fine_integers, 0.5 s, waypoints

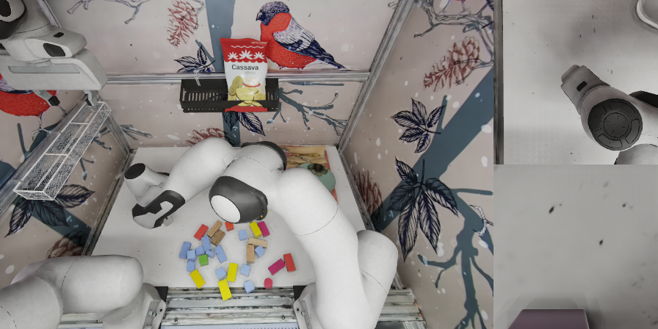R 333 303 43, 1 1 -100, 73 68 2, 60. L 339 353 578, -3 0 -100, -1 -100 0, 77. Camera -120 -58 881, 65 0 -76, -1 -100 0
33285,30273,4304,12509,28734,253,6007,33940,35274,57825,-31397,229,411,7744

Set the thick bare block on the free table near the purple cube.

30805,21849,9871,10702,29971,151,4809,33911,35267,57823,-31399,232,418,7800
